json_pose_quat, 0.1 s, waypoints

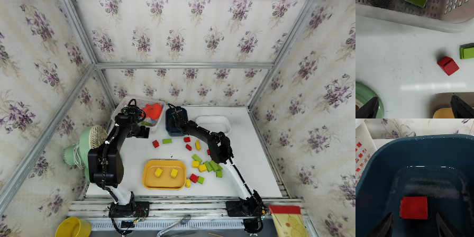R 566 64 43, 75 24 -62, 18 -97 -16, 54. L 369 287 141, 26 -1 -97, -5 -100 0, 89. Camera -123 64 889, 64 -1 -77, -1 -100 1
{"right": {"position": [0.566, 0.064, 0.043], "rotation": [0.113, -0.899, -0.045, -0.421], "gripper": 0.054}, "left": {"position": [0.369, 0.287, 0.141], "rotation": [0.002, 0.991, -0.024, 0.130], "gripper": 0.089}}

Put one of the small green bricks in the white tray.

{"right": {"position": [0.512, 0.061, 0.102], "rotation": [0.104, -0.908, -0.114, -0.389], "gripper": 0.055}}
